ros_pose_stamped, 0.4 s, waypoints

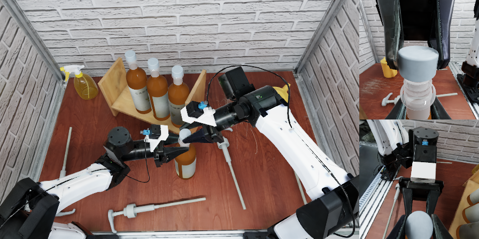R 255 -27 312, -15 87 -46, 98 19 4, 31. L 255 -19 248, 11 -99 0, -99 -11 0, 29. Camera -49 -22 892, 52 2 -86, -2 -100 -3
right_pose: {position: {x: 0.2550, y: -0.0275, z: 0.3116}, orientation: {x: -0.535, y: -0.666, z: -0.343, w: 0.391}}
right_gripper: {position: 0.0309}
left_pose: {position: {x: 0.2548, y: -0.0190, z: 0.2477}, orientation: {x: 0.525, y: -0.473, z: 0.527, w: 0.472}}
left_gripper: {position: 0.0288}

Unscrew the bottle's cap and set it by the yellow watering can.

right_pose: {position: {x: 0.2516, y: -0.0369, z: 0.3276}, orientation: {x: -0.539, y: -0.658, z: -0.328, w: 0.412}}
right_gripper: {position: 0.0000}
left_pose: {position: {x: 0.2491, y: -0.0202, z: 0.2468}, orientation: {x: 0.522, y: -0.481, z: 0.516, w: 0.479}}
left_gripper: {position: 0.0000}
